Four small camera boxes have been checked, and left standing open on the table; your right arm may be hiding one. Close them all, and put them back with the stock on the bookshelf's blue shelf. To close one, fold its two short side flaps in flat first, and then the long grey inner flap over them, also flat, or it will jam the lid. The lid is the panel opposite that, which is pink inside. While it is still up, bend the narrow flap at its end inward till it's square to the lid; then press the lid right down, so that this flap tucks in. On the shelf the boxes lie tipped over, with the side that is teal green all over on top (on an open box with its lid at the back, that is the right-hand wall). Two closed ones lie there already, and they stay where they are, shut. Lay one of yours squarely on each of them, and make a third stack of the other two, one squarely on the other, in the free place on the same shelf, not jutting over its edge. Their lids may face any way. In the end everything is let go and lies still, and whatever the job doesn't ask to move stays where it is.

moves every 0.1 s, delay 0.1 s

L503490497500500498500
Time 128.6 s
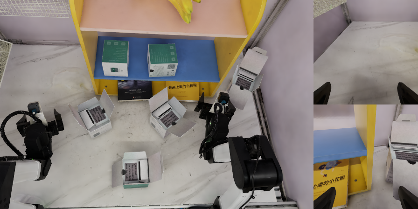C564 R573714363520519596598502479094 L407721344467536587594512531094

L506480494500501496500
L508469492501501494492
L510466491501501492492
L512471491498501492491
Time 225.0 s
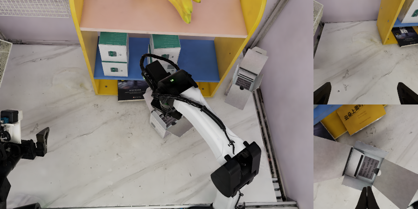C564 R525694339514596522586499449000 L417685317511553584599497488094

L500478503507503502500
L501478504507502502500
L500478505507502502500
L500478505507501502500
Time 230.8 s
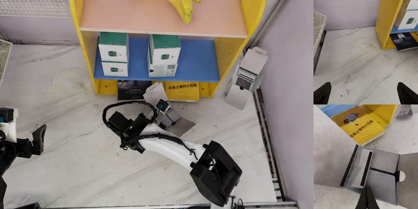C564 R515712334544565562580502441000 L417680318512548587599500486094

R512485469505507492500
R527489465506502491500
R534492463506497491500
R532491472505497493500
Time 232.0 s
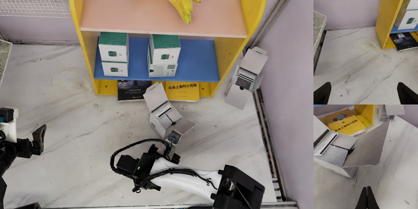C564 R531711313544558569584500446000 L417680318512548587599500486094

R521486518504498497500
R510485515504497496500
R501476520503497496500
R496466528503499496500
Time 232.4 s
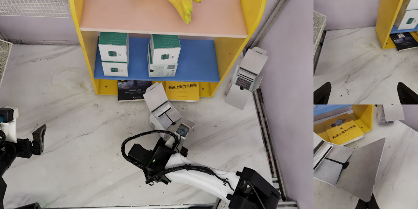C564 R534710318543557570585500447000 L417680318512548587599500486094

R488465536502499498500
R485474538501499497500
R493489527498499494500
R492503525497499494514
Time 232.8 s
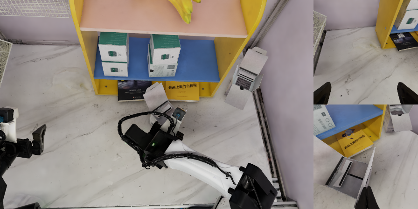C564 R528700329542557571585504447000 L417680318512548587599500486094

R489510528497499497509
R491509523498499498506
R491517520498499500510
R491523518498499501512
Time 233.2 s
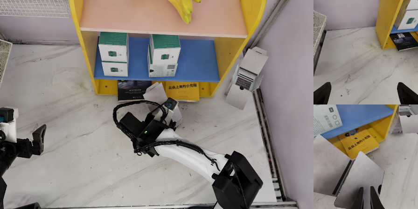C564 R524704337543558569585499448014 L417680318512548587599500486094

R493531514498500502524
R497536510497500502518
R495519501498502502516
R493505495498505501507
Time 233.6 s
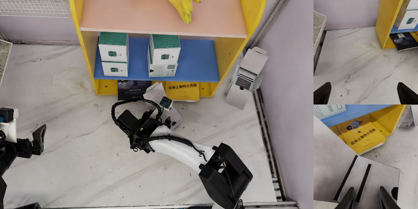C564 R521712341542560568585500448040 L417680318512548587599500486094

R489497490497507501510
R488492487497508500507
R490488483497509499511
R494486482497511498507
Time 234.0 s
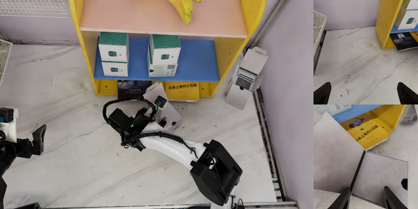C564 R514710340543562565582503443053 L417680318512548587599500486094

R495487481497511497511
R497487480496511497507
R503491483496509496500
R509495486497506495500
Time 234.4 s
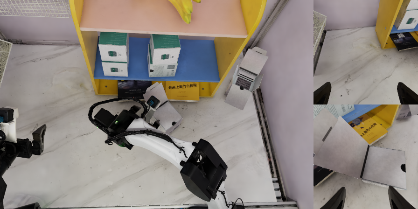C564 R509706337546564561578504437063 L417680318512548587599500486094

R514499489497504494500
R512501492497502495500
R509501494498501496500
R508501495498501496500
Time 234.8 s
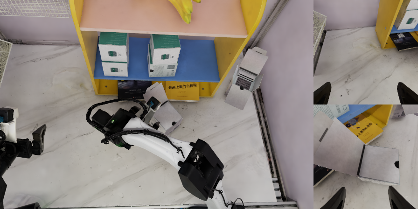C564 R510705335549564559575502434063 L417680318512548587599500486094

R508501496499501496500
R506501497499501497500
R504501498
R502501499
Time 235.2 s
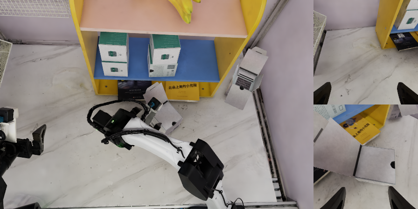C564 R511705334551564557574500433063 L417680318512548587599500486094

hold
hold
hold
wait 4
R490499512501500504520
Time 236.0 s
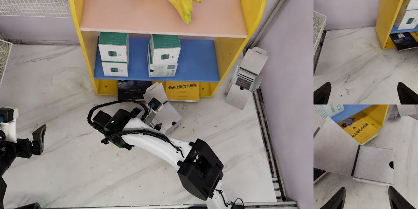C564 R512706334552564557574499433063 L417680318512548587599500486094

R480499524502500508520
R475497530502501511511
R475495532501501514511
R479494530500501514511
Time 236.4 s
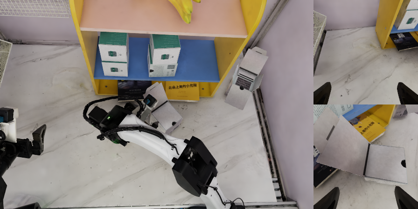C564 R505706340549565558574505433088 L417680318512548587599500486094

R492493527493502517506
R503491524488502520500
R513489522483503522500
R515486520482502523500
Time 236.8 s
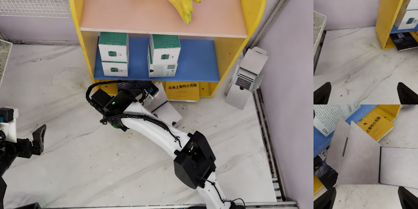C564 R506706347543574552570508429093 L417680318512548587599500486094

R515481508484500523500
R515482495486499521500
R520482480488498519500
R523478472490498518500
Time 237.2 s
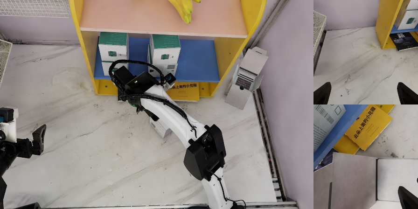C564 R516705350532589534564506423093 L417680318512548587599500486094

R516479478494498516500
R512481485496499516500
R511487489496499516500
R501500498492498520500
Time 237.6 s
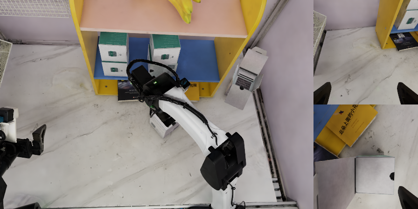C564 R522702343525593526563505423093 L417680318512548587599500486094

R490508510491497524500
R482516517494496521500
R479523516497496516500
R479524514499496511500
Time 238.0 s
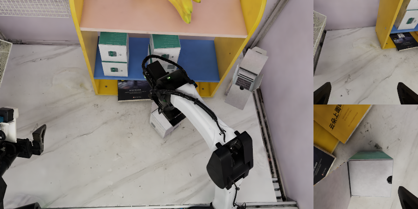C564 R524707344511598516561506421093 L417680318512548587599500486094

R482521511500496509500
R485516512502497508500
R487515511502497508500
R489514508500498507500
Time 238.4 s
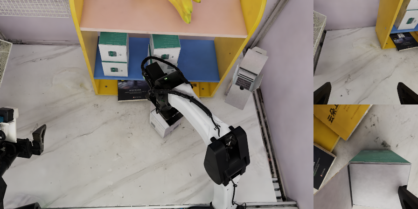C564 R522712345508598516562508422093 L417680318512548587599500486094

R490514507500498506500
R493493502502498502500
R497473497505499499500
R501464492505499497500
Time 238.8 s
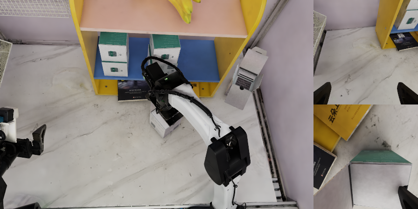C564 R522712345509598516562507422093 L417680318512548587599500486094

R505456489506499496500
R515456483505500497500
R523457476504501497500
R521464479503501498500
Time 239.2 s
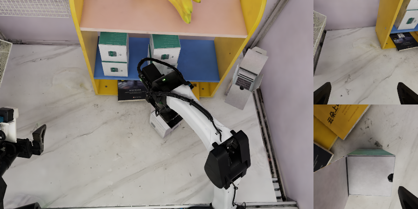C564 R525704340515597517564504423093 L417680318512548587599500486094

R522482476499501500500
R523499475496500502500
R523514474494500504500
R520518479494500508500
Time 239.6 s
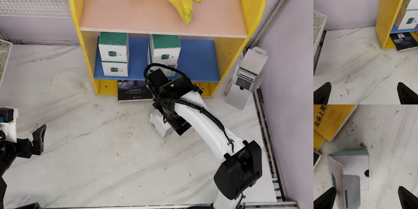C564 R533705330521597510563495422093 L417680318512548587599500486094

R508509492499499510500
R500508498501499511500
R496509501503498513500
R496510502503498511500
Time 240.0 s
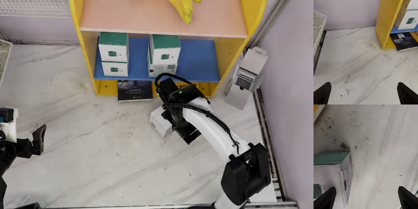C564 R538711326519598503562491422093 L417680318512548587599500486094

R494508505504499510500
R494511505503499507500
R494515505502499506500
R494515505501499506500
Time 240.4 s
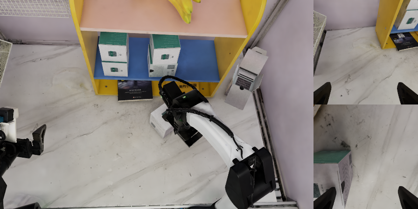C564 R538713326514599507563496422093 L417680318512548587599500486094

R494514505500499505500
R493497506499499505500
R492480507498499506500
R486479517499499512500
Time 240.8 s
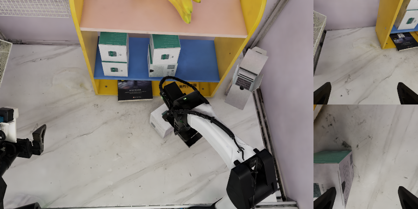C564 R538712326513599507563497422093 L417680318512548587599500486094

R481480525500499518500
R485487519500499517500
R483492518500498517500
R481492518501497518500
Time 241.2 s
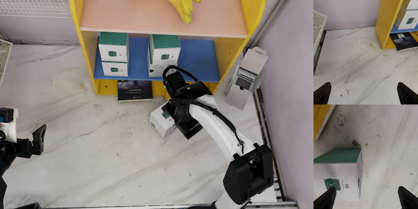C564 R535710331503600504561501421093 L417680318512548587599500486094

R480490522503498519500
R483489520504498516500
R483489520505498514500
R483489519505498514500
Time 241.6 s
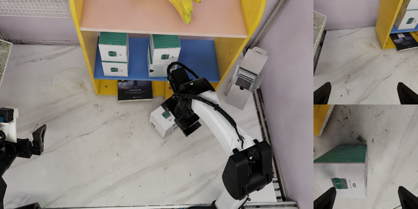C564 R533710333494600503561506421093 L417680318512548587599500486094

R484489521505498514500
R486489521505498513500
R485488521505498513500
R485488520505498513500
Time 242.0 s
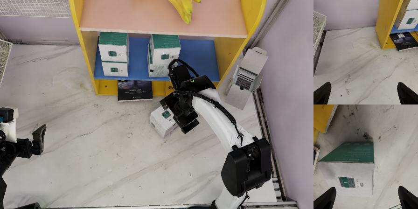C564 R530710336487599502560510421093 L417680318512548587599500486094

R487488518505498512500
R489488516505498510500
R490488514506498509500
R491488513506499508500
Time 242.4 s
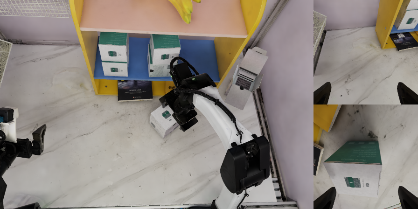C564 R529710338483599502560512421093 L417680318512548587599500486094

R492488513506499507500
R493488512505499507500
R494489511505499506500
R495491508504499504500
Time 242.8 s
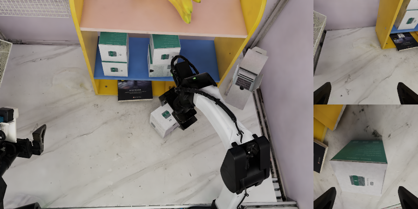C564 R528708340479598505560517421093 L417680318512548587599500486094

R497495503502499502500
R498497501
R500498500
hold
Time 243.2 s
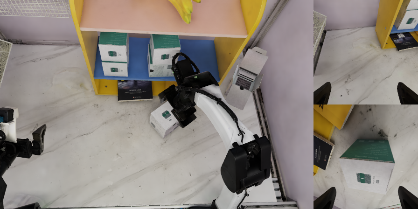C564 R527708341477597506560519422093 L417680318512548587599500486094

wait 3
R499505499
R498512499
R498518498
R498524496
R497520499
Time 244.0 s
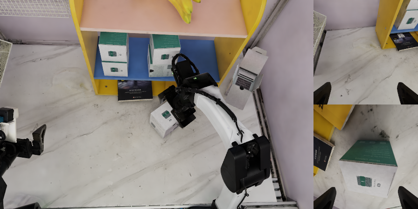C564 R527711341477597506560519422093 L417680318512548587599500486094

R494514502
R492510505
R492511504
R493514503494500496500
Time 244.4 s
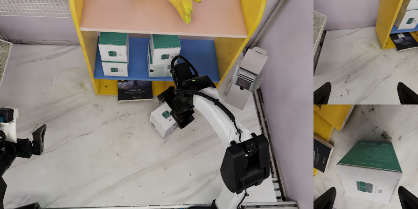C564 R526712342476597507560521423093 L417680318512548587599500486094

R494516502491500494500
R495517499488499491500
R496519497487499490500
R499523493489499491500
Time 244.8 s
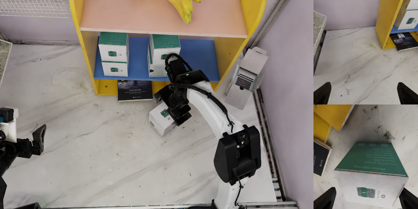C564 R524715344481598499562512423093 L417680318512548587599500486094

R501528489491500492500
R502532488492500493500
R503535487492500493500
R503532488493501493500
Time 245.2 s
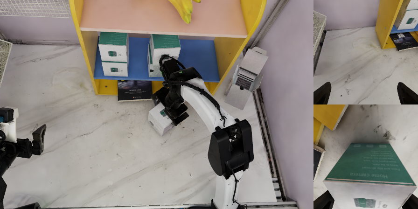C564 R523719344484599495564506423093 L417680318512548587599500486094

R504525490494501494500
R503517492496501495500
R503514493496501496500
R503514492496501496488
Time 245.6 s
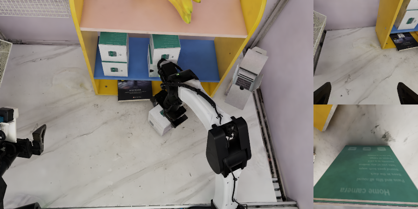C564 R523722343486599494564504423093 L417680318512548587599500486094

R503514492496501496488
R503513492496501496493
R503513492496501496500
R503512492496501497500
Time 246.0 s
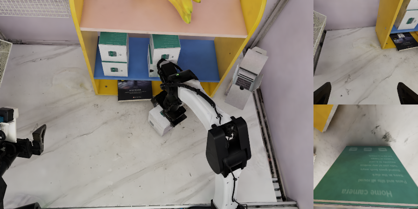C564 R523722343486599494564504423085 L417680318512548587599500486094

R503512492495501497500
R503512492495501497484
R503512492495501497484
R503512492495501497486
R503512492496501497488
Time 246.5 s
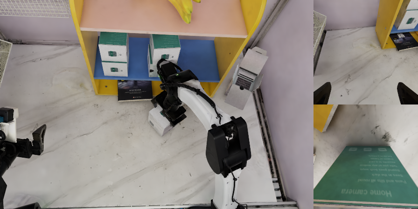C564 R523722343486599494564504423081 L417680318512548587599500486094

R503512492496501497488
R503512492496501497488
R505497493501500491490
R507483494507499486490
R512477497513496483490
R519472500518493482490
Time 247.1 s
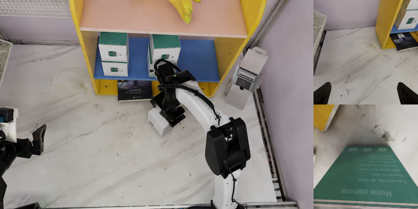C564 R522722343492600497564503423081 L417680318512548587599500486094

R526469504521491484490
R530465509525490485490
R527461516528488487490
R521457522531486489490
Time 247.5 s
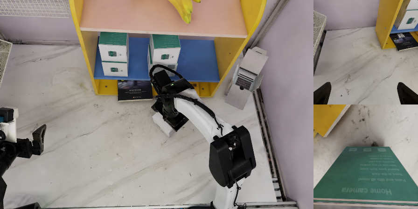C564 R530720340510599512571501430081 L417680318512548587599500486094

R516454525532485491490
R515452527533485492490
R515451528534486492490
R514451529534486491490
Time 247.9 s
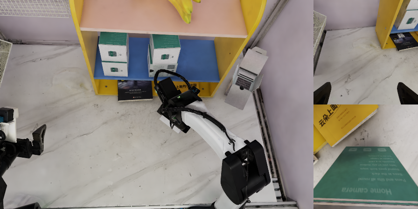C564 R536715341516593532581506442081 L417680318512548587599500486094

R513449530535486491490
R512447531536485491490
R512445531536486492490
R512442532537486492490
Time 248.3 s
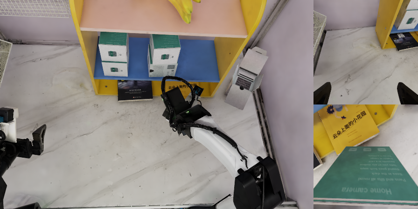C564 R541712342518583553590508457081 L417680318512548587599500486094

R513440533537487493490
R513438533538488493490
R514435533539489493490
R513432533540488493490
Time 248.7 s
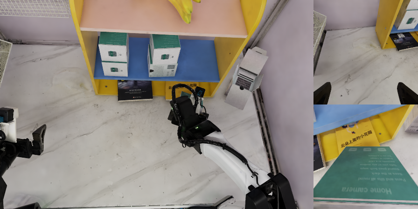C564 R545709345515570570596507473081 L417680318512548587599500486094

R512429532540488494490
R507432529534492497490
R504430527534491498490
R503428526536489499490
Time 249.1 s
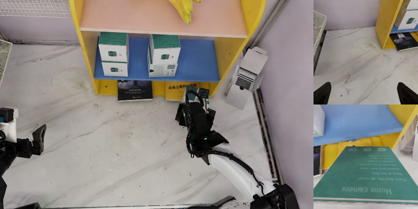C564 R549705349513556582599502483081 L417680318512548587599500486094

R507429523538487498490
R509426523539487497490
R502426521535489499490
R495426518531491501490
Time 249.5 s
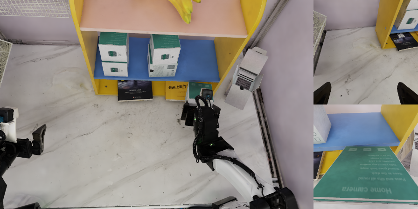C564 R554704351508545589600498492081 L417680318512548587599500486094

R492428515528494503490
R499429514530492501490
R501433512528494501490
R501436511526495502490
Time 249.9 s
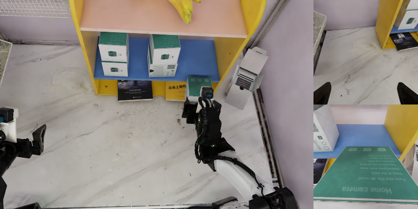C564 R553701353503538593600497498081 L417680318512548587599500486094

R498437510525496503490
R497438509524497504490
R498440508522498503490
R499442508521498503490
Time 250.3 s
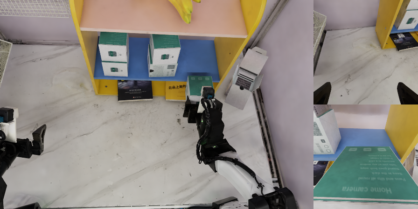C564 R553699354501534594600496500081 L417680318512548587599500486094

R499445508520499504490
R499453508517499504490
R498464507513499503490
R498474506510500502490
